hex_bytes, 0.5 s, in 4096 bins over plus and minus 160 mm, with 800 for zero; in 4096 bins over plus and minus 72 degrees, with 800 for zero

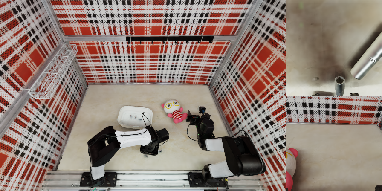R 358 770 492, 7 22 97, 100 -4 -6, 87. L 32 859 257, -3 100 -2, 98 3 -18, 29. Camera 886, 0 77 64, 100 0 0

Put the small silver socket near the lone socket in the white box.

8008008008008008000007FA800874800800800A84
